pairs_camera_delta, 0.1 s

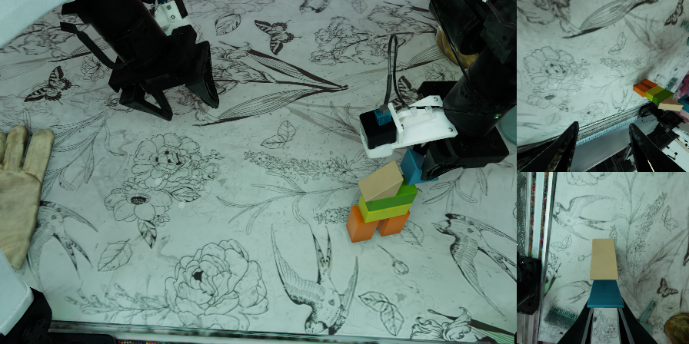R 199 -11 628, -22 54 81, -21 -84 50, 29. L -88 -85 664, 42 56 72, 91 -19 -38, 67. Camera 689, 0 -53 -85

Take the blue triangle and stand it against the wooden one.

R: position x=+0 y=+5 z=-5 rotation rx=-1.6 ry=-0.3 rz=+0.2 grip=-11 | L: position x=+0 y=+0 z=+0 grip=-1
